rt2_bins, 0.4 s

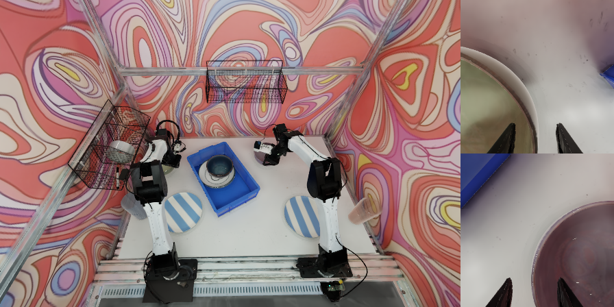R 490 -127 82, 17 39 -91, 94 -35 3, 39. L 484 371 61, 21 1 -98, -27 -96 -7, 40. Camera -128 66 890, 64 0 -77, -1 -100 -1

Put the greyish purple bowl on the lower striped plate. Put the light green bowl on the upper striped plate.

0 128 129 125 128 128 127 156 129 128 125 128 128 128 156
